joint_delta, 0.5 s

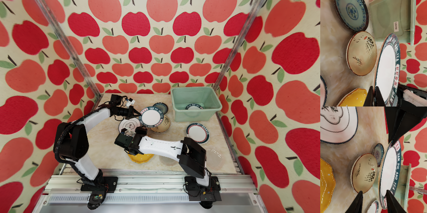R joints 70 113 89 -46 57 -15, 278 52 159, 85 -12 -51, 48 -22 85, 36. L joints -10 105 77 -30 54 -26, 394 92 157, 16 -85 -50, -11 -52 85, 5. Camera -53 -54 793, 63 0 -77, 0 -100 0

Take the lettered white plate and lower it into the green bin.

R471473452584481438499 L500500500500500500495
